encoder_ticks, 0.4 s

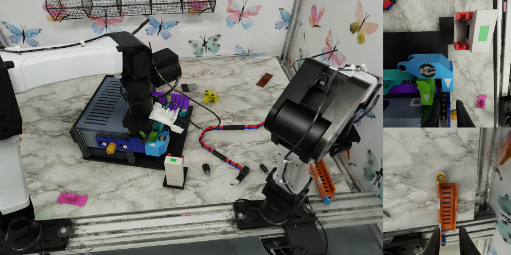R joints -51 72 46 -59 4 -46, 123 -473 93, 1 -11 -99, -10 -99 11, 26. L joints -58 108 96 -79 0 46, 184 6 155, 1 1 -100, -96 27 0, 23. Camera -307 -70 685, 69 -6 -72, -10 -100 -1
1462,2863,2574,1376,2092,1528,26,1384,3273,3140,1154,2045,2576,23

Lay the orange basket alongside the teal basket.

1460,2874,2571,1346,2071,1522,26,1384,3273,3140,1154,2045,2576,22
